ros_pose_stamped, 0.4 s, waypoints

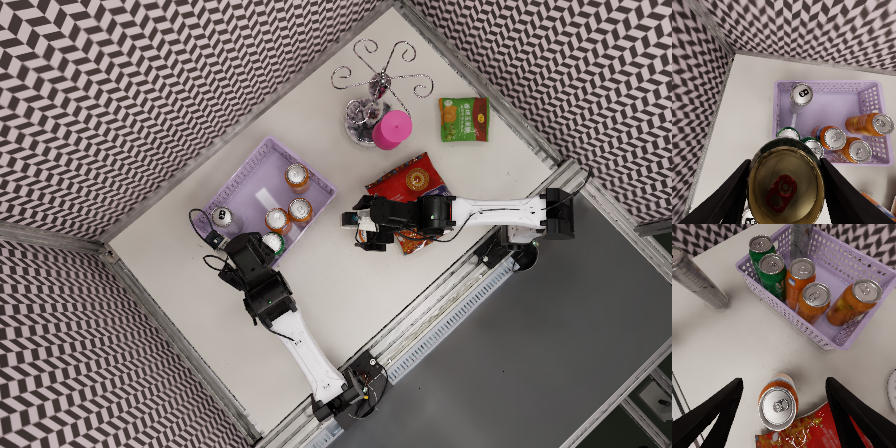R 294 14 175, 41 50 -76, 78 -63 0, 84. L 419 275 277, 57 12 -81, 19 -98 -1, 66. Camera 210 164 1382, 10 -9 -99, -66 -75 0
right_pose: {position: {x: 0.2936, y: 0.0137, z: 0.1751}, orientation: {x: -0.847, y: -0.403, z: -0.312, w: 0.149}}
right_gripper: {position: 0.0841}
left_pose: {position: {x: 0.4192, y: 0.2749, z: 0.2767}, orientation: {x: -0.947, y: -0.087, z: -0.306, w: 0.035}}
left_gripper: {position: 0.0659}

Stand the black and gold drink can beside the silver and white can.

right_pose: {position: {x: 0.3158, y: 0.0207, z: 0.1671}, orientation: {x: -0.849, y: -0.402, z: -0.310, w: 0.146}}
right_gripper: {position: 0.0847}
left_pose: {position: {x: 0.3817, y: 0.3080, z: 0.3067}, orientation: {x: -0.924, y: -0.085, z: -0.372, w: 0.012}}
left_gripper: {position: 0.0256}
